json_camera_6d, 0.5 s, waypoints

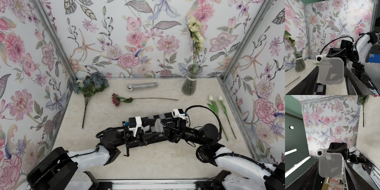R 82 132 674, -96 -28 4, -17 65 74, 59. L 58 135 665, 94 -33 -9, 21 76 -62, 60. Camera 880, -1 -63 -78
{"right": {"position": [0.082, 0.132, 0.674], "rotation": [0.232, -0.701, 0.674, -0.167, 0.654, 0.738], "gripper": 0.059}, "left": {"position": [0.058, 0.135, 0.665], "rotation": [-0.273, -0.563, -0.780, 0.206, 0.758, -0.619], "gripper": 0.060}}

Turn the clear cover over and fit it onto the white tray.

{"right": {"position": [0.082, 0.132, 0.674], "rotation": [0.232, -0.701, 0.674, -0.167, 0.654, 0.738], "gripper": 0.055}, "left": {"position": [0.058, 0.135, 0.665], "rotation": [-0.272, -0.564, -0.780, 0.207, 0.757, -0.619], "gripper": 0.055}}
